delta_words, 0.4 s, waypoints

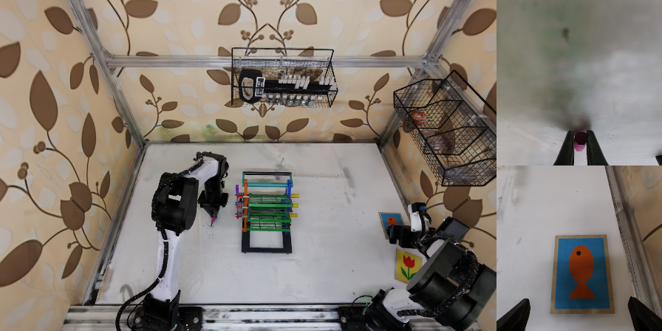R 536 842 397, 5 72 69, 100 2 -8, 93. L -133 881 480, -3 96 -29, 99 -2 -17, 11. Camera 898, 0 77 63, 100 0 0

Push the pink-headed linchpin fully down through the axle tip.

R close 1 L left 3 down 1 near 8 tipnear 2 tipleft 1 close 11
